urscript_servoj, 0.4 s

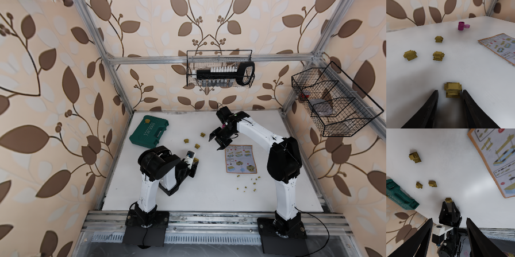R joints 32 120 106 -61 -20 77, 363 -8 133, 1 42 -91, -67 -67 -32, 60. L joints -37 117 17 73 -9 -3, 315 108 16, 81 -40 -44, -44 -90 0, 45. Camera -135 51 881, 63 7 -78, 7 -100 -4
servoj([0.5583, 2.0994, 1.8449, -1.0607, -0.3468, 1.3449]) # right
rq_move(91) # right
servoj([-0.6391, 2.0393, 0.2905, 1.2696, -0.1592, -0.0587]) # left
rq_move(134) # left

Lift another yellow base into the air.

servoj([-0.6393, 2.0520, 0.2947, 1.2702, -0.1495, -0.0458]) # left
rq_move(131) # left
